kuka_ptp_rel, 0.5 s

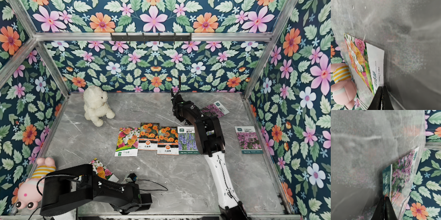R joints 19 151 123 -48 52 -17, 551 -263 13, 38 -70 -60, 29 -52 80, 4. L joints -76 105 43 -60 -37 -46, 135 191 14, 48 56 -67, -44 -51 -74, 3. Camera -118 -56 885, 63 0 -77, 0 -100 0

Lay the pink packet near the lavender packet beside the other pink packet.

R: PTP_REL {A1 -0.03, A2 -3.32, A3 6.76, A4 -3.51, A5 -0.70, A6 -0.01}
R: GRIP(0.0)
L: PTP_REL {A1 -0.04, A2 -11.10, A3 7.47, A4 -11.32, A5 0.45, A6 -0.07}
L: GRIP(0.0)
